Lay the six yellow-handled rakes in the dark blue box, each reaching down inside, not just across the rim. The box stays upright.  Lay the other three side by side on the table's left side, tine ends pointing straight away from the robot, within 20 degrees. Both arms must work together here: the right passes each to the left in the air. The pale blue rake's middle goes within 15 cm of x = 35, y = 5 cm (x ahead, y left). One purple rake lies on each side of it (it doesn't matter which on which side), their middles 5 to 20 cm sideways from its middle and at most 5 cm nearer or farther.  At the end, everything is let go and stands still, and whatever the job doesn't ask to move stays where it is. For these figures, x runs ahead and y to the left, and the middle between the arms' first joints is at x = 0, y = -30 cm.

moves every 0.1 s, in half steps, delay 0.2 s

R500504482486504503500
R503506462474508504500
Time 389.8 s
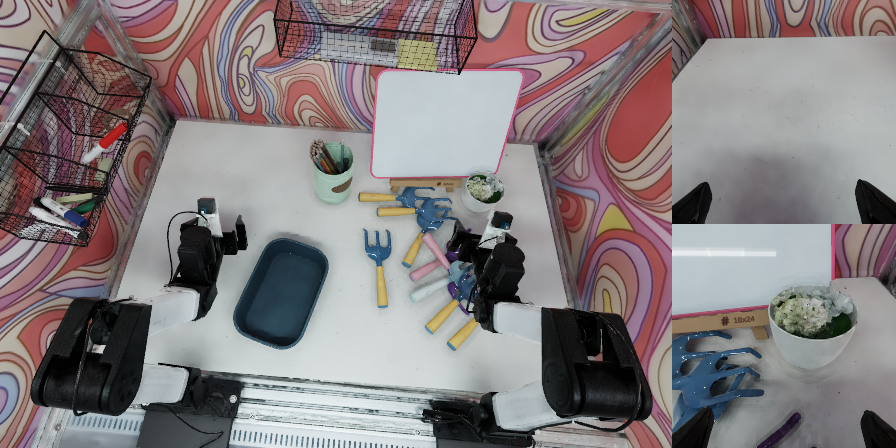C565 R587695343512535593599505485093 L431696346494543590600505504093

R498504430455522512494
R493504406444534519494
R482512391434542524489
R481518381430546526492
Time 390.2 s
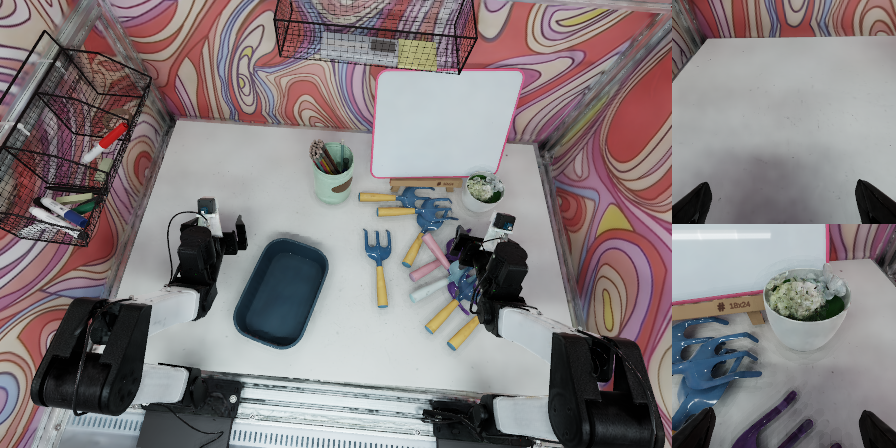C565 R586693336515548586598507479088 L431696346494543590600505504093

R478526365424550527488
R476526350420552529492
R469520338415556532486
R462510329411560532490
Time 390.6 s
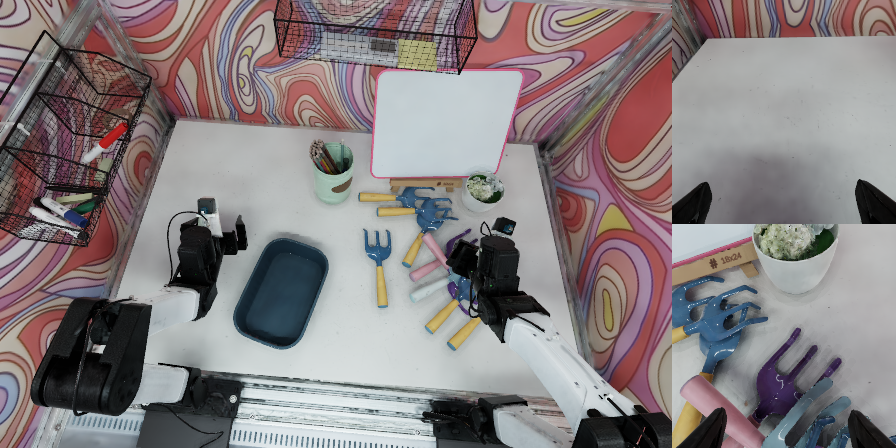C565 R579692322519574565591512460073 L431696346494543590600505504093

R456502331411558532485
R451502336411556534490
R462506375430542526490
R472504412449528519495
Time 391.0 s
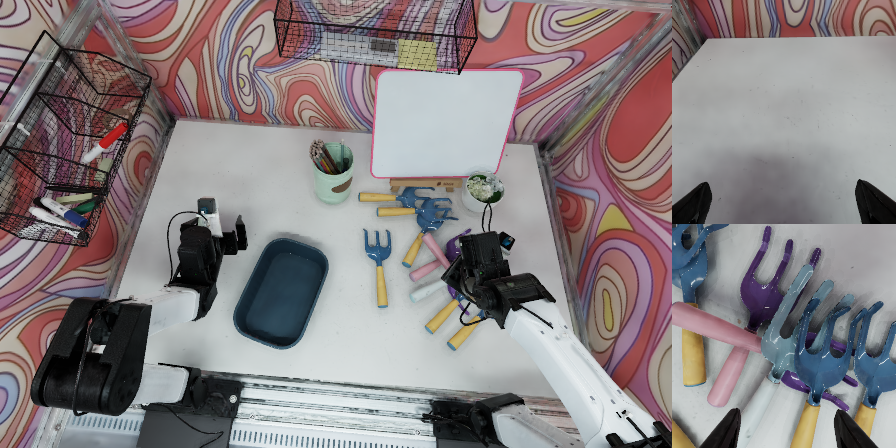C565 R571691303515595529576508436054 L431696346494543590600505504093

R483498447471516509500
R491494469482508504500
R494492480490504501500
R499492486492502499500
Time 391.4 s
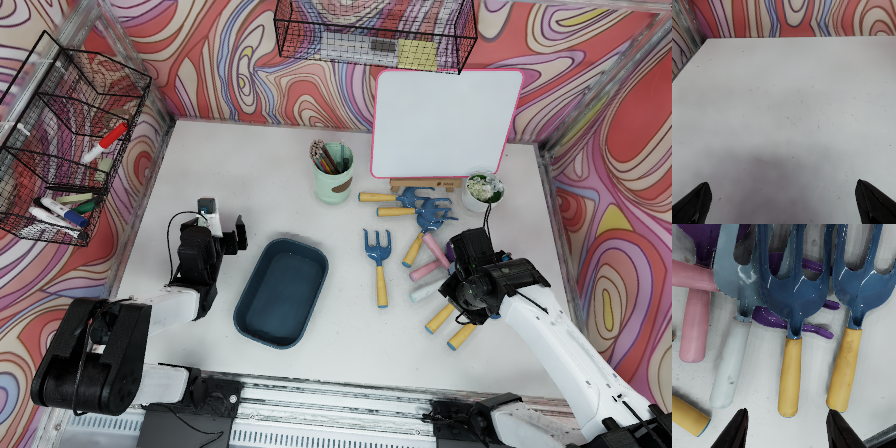C565 R567693295509599511568502427049 L431696346494543590600505504093

R499492488494502499500
R499492490494500499500
R499494492
R501496494
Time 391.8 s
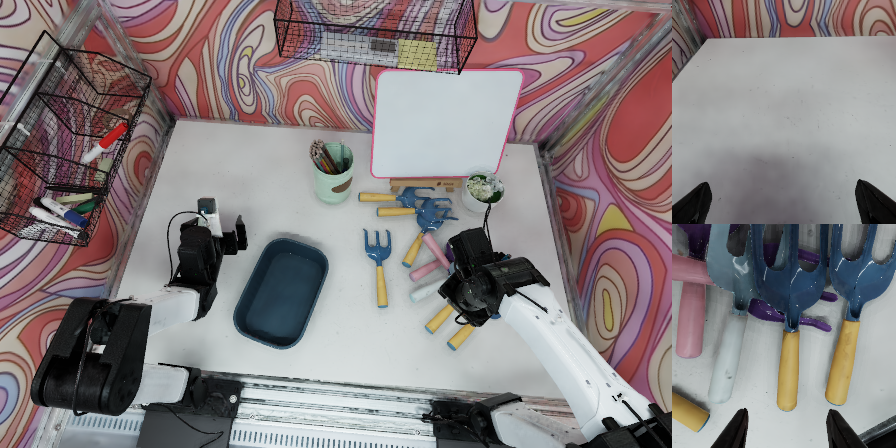C565 R567692294509599509568501426049 L431696346494543590600505504093

R501500494
hold
hold
hold
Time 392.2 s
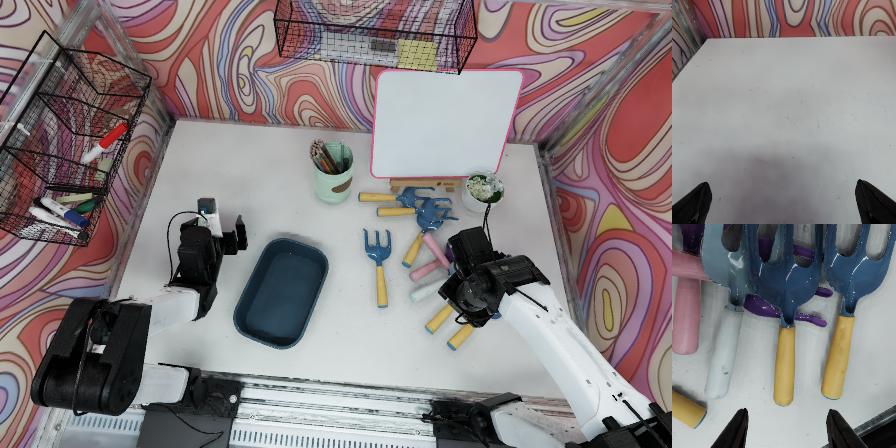C565 R567691293509599507568499426049 L431696346494543590600505504093

hold
R500528520510504499500 L490500503500506500500
R497556536520506498500 L480500504500510500500
R501590532520506496500 L450500507500510500500
R504610524516506495500 L432500508500510500500
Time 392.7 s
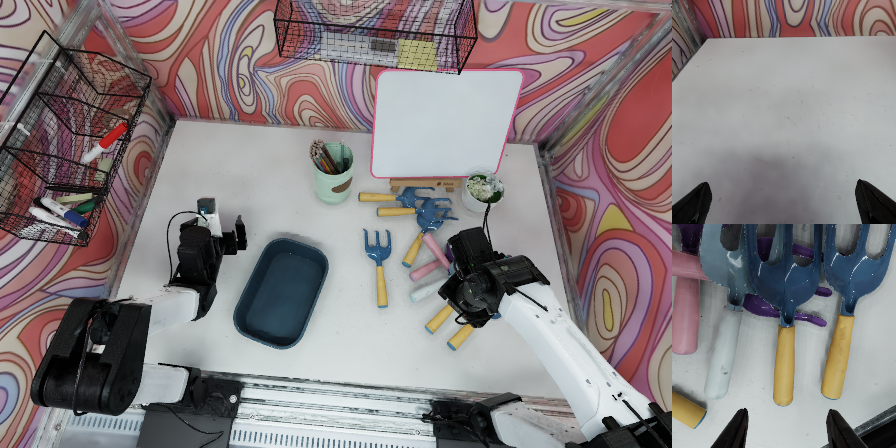C565 R567694294509599509567500426049 L429696346495543590600505503093

R510594519512504495500 L425500509500508502500
R510572517508502495500 L427498511500508502500
R510546519508502495500 L445494513502506502500
R513536515508502495500 L453488516504504502500
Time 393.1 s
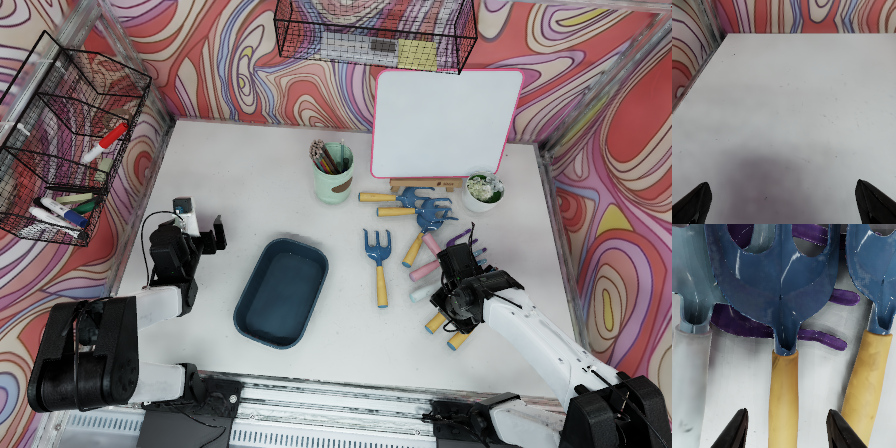C565 R567709293510599508566499425049 L415697346493545589600504506093

R515528507504502496500 L479488516504506502500
R516524499 L493488515504506502500
R514518499 L501488512504506502500
R514514499 L501488512
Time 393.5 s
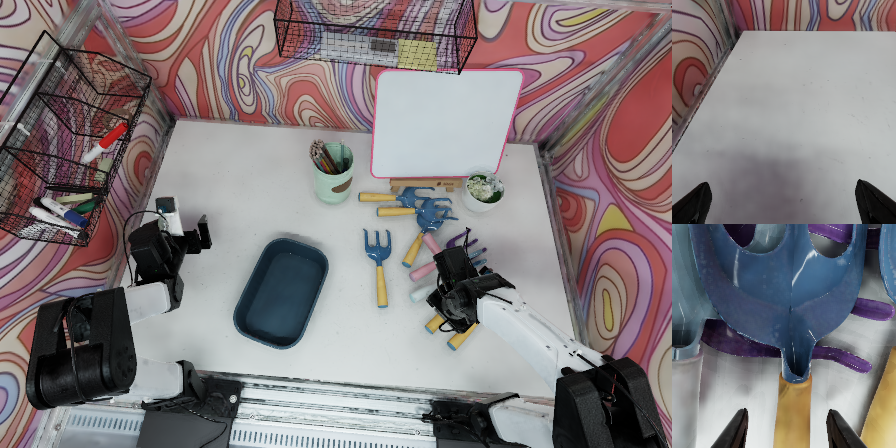C565 R567713294510599509566500425049 L409697347493544589600504506093

R514510499 L501488512
R514510499 L499488512
R514510497 L499490510
R514510497 L498496504
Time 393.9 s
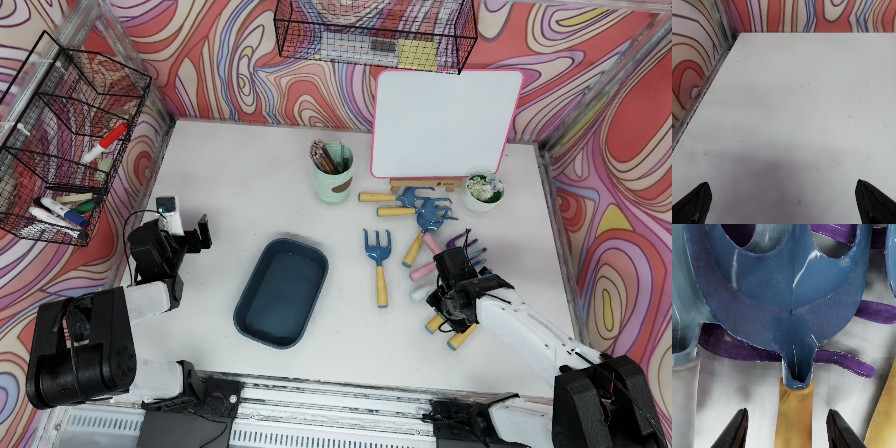C565 R567714294510599510566501425049 L409696348494544590600504505093

R512508497
R508504499
R504502502
hold
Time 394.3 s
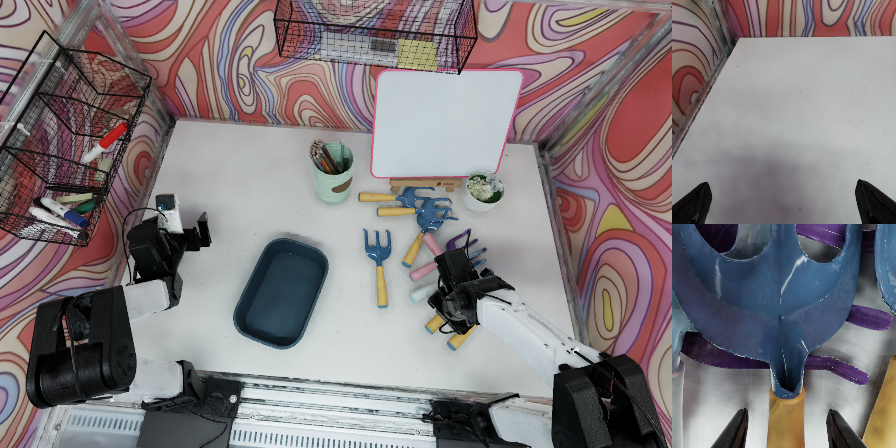C565 R568715294512599510565500424049 L409696348494543590600505504093

hold
hold
hold
R500500498498500500460
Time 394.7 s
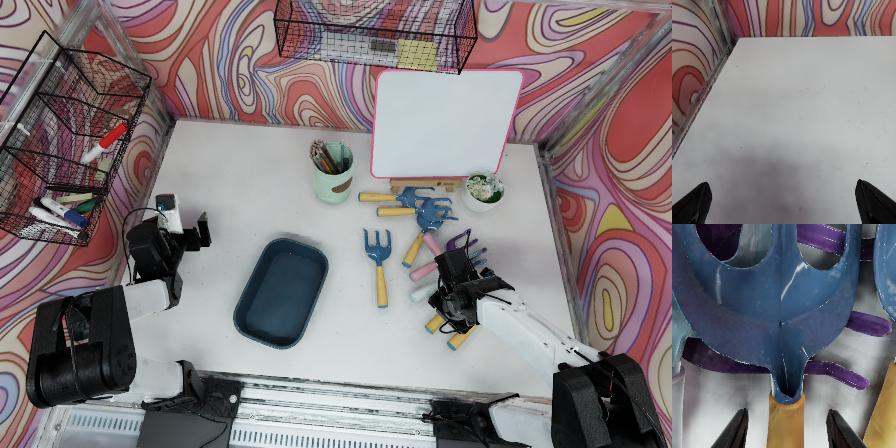C565 R569715294512599510566500425049 L409696348495543590600505504093

R500500498498500500460
R500500498498500500471
R498500500500500500480
R498500500500500500480
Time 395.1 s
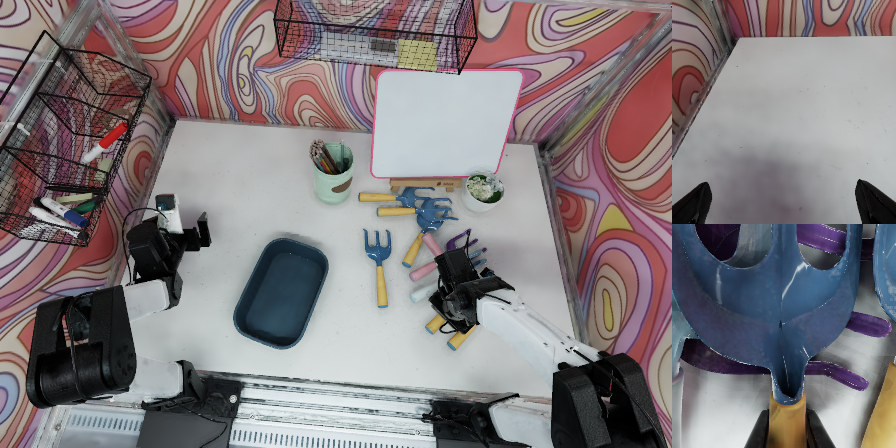C565 R569715294513599510566499425021 L409696348494543590600505504093

R498500500500500500480
R493478485492504499490
R487456469486506495490
R475412472486508495490
R464376479491510495490
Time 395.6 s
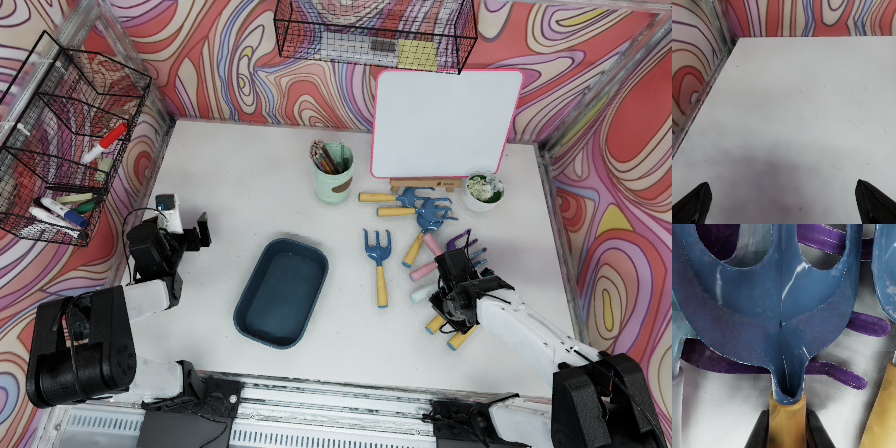C565 R568714293513599507565497424021 L409696348494543590600505504093

R438358500502508500490
R416358506508508501490
R384400505509500507490
R364440502507494509490
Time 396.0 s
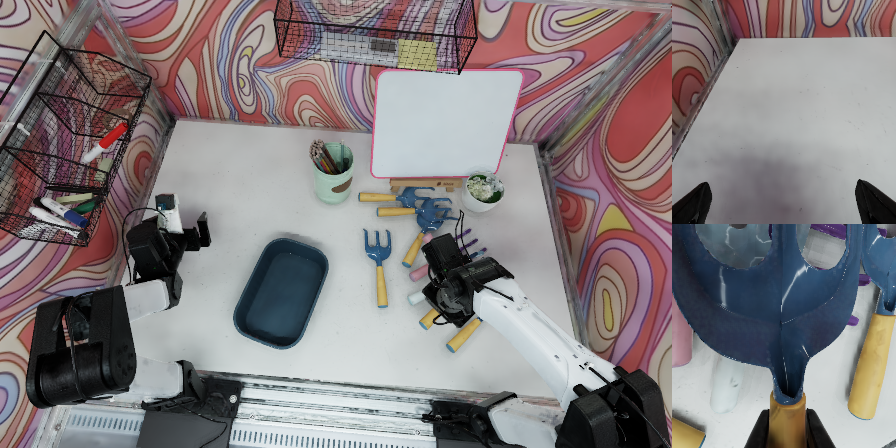C565 R557695295512599509566499425021 L409696348494543590600505504093

R345482498503490510490
R333498499503488512490
R323500500503488514490
R317496503506486518490
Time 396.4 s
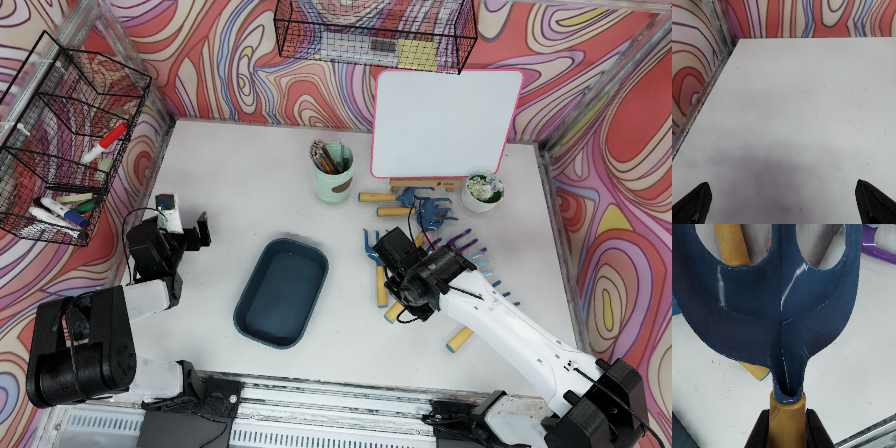C565 R533690296508599513574502433021 L409696348494543590600505504093

R316494505506486518490
R315496503506484518490
R319498499503484516490
R323500494501482514490
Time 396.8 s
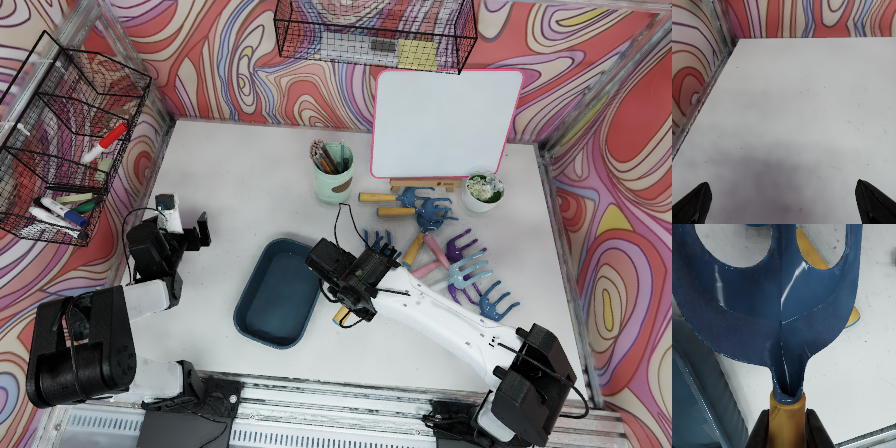C565 R504691297501599516581508442021 L409696348494543590600505504093

R331500491499482512490
R340500491499482510490
R371496492499488510490
R397494491501490510490
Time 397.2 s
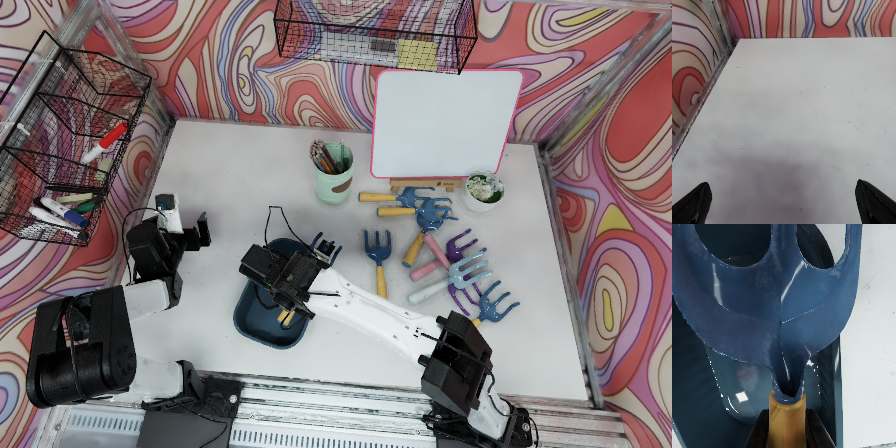C565 R474693299492598519586516452021 L409696348494543590600505504093

R449494489498496504490
R481492488
R501494486
R499492488
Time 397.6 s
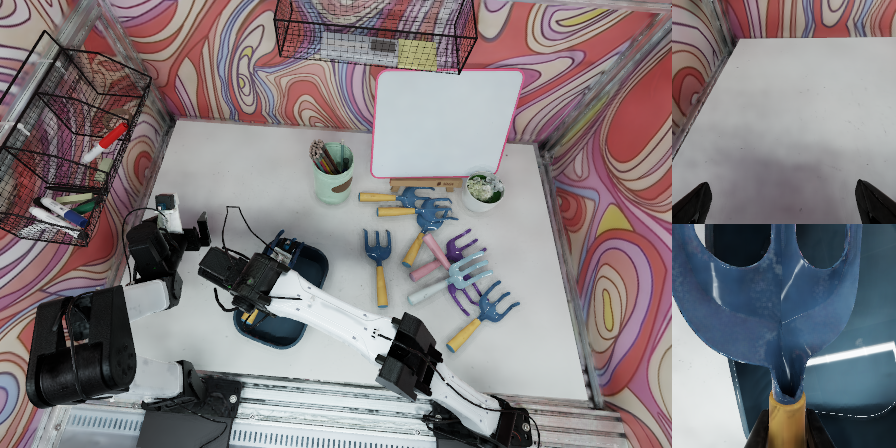C565 R461694299487597520588520456021 L409696348494543590600505504093

R495492490
R493490493
R493494493
R493498493
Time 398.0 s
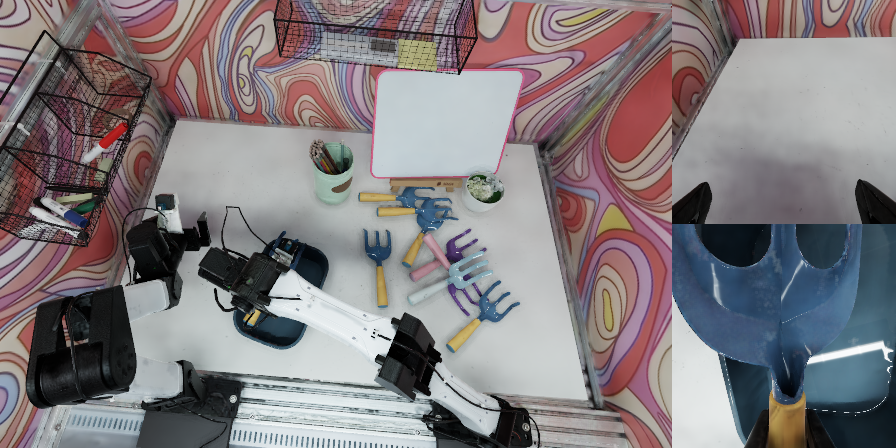C565 R462693299489597519588519456021 L409696348494543590600505504093

R493498495
R496500496
hold
R502504500
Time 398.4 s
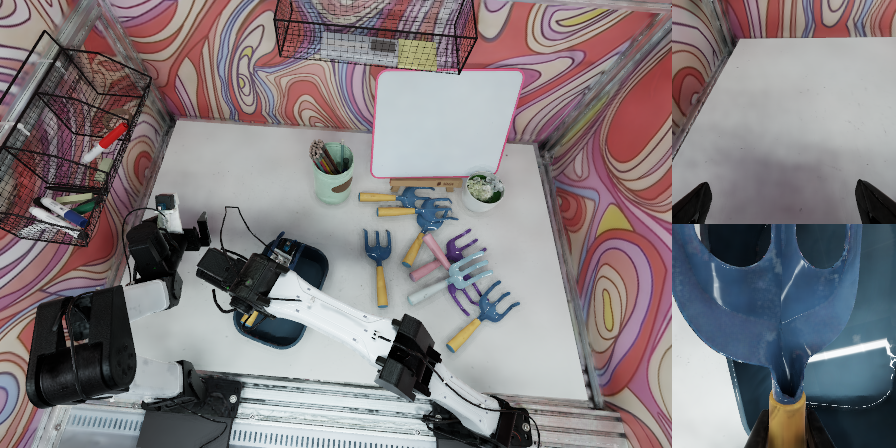C565 R461692298488597519587520455021 L409696348494543590600505504093

hold
hold
hold
hold
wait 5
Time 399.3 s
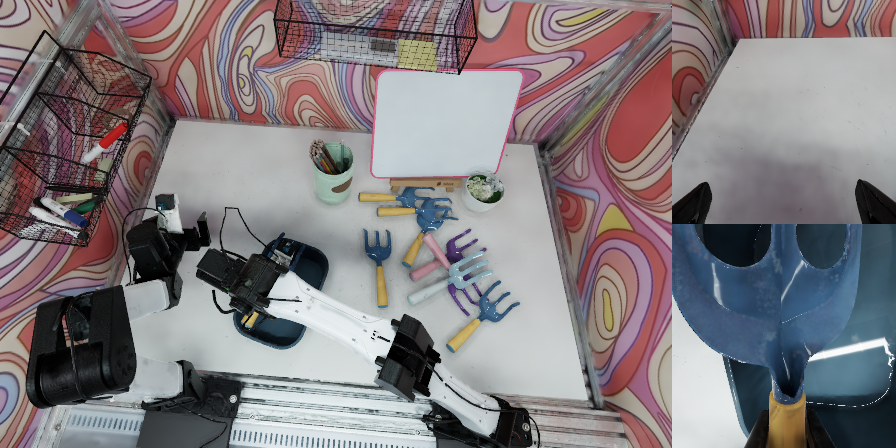C565 R462693297489598518588519455021 L409696348494543590600505504093

R498496502
R498496502
R485522509505500510490
R471546517507498515490
R479572514505500514490
R479562514507500515490
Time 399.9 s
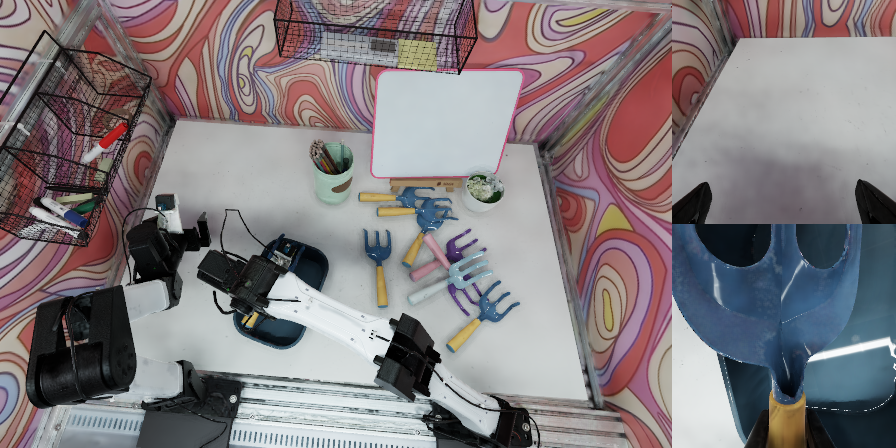C565 R462700297490598517588517455021 L409696348494543590600505504093

R481534514507500515490
R485512511505500514490
R485490511505500512490
R489492509503500510490
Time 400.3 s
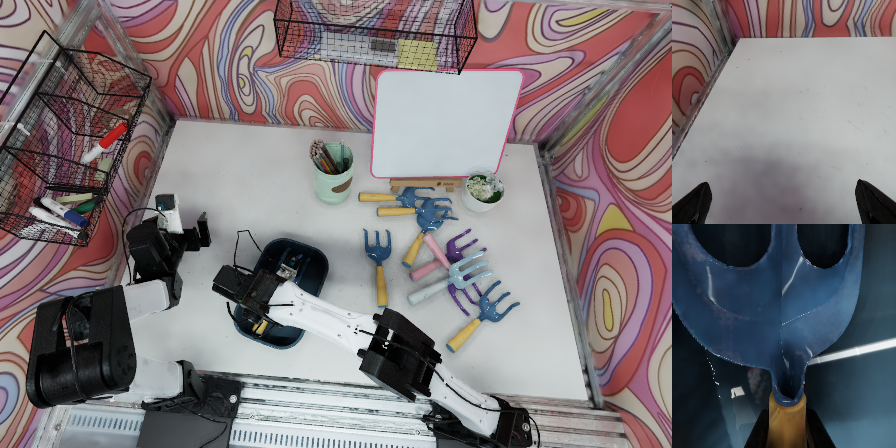C565 R463714297490598517588516455021 L409696348494543590600505504093

R495494507503500506518
R496496504501500506518
R502494502500500502516
R520498494495500494500
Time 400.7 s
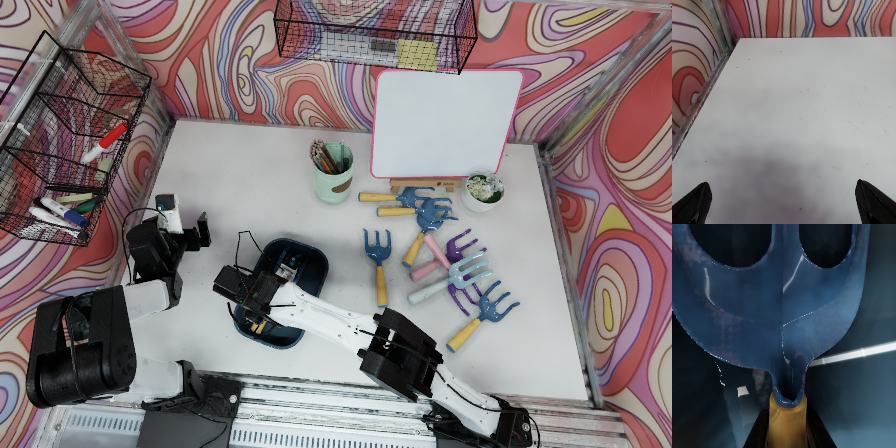C565 R461714298486597519587521456037 L409696348494543590600505504093

R529470489493500489500
R537440485491500485500
R533392487493500489500
R520352496498500498500
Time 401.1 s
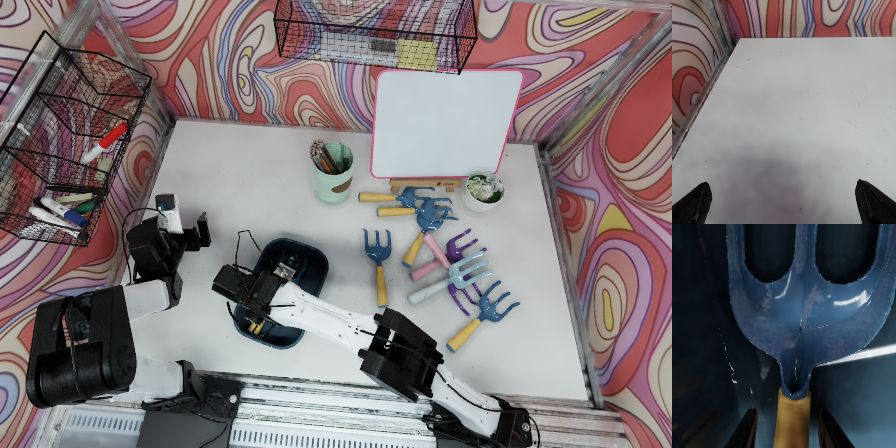C565 R463712297490598518588517455038 L409696348494543590600505504093

R528358501500502504500
R544376502503504506500
R576416495500508504500
R596440495500510504500
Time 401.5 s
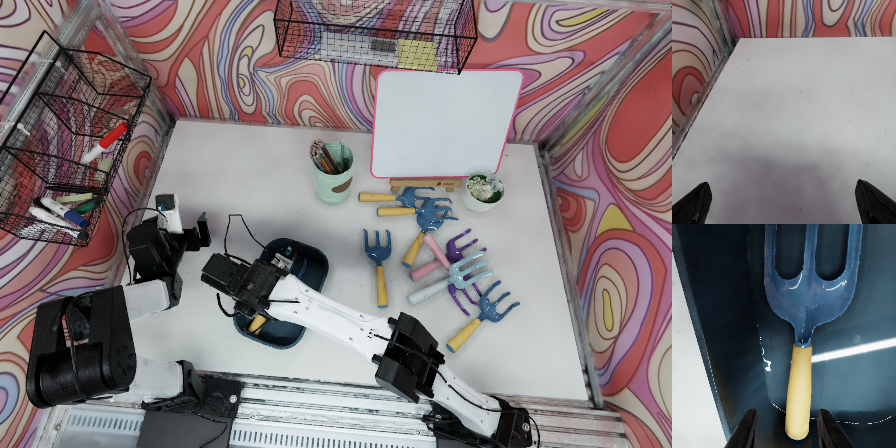C565 R463695297487597519587520455038 L409696348494543590600505504093

R628462492498514500500
R640472493500516502500
R654478490498516502500
R660480487498516502500
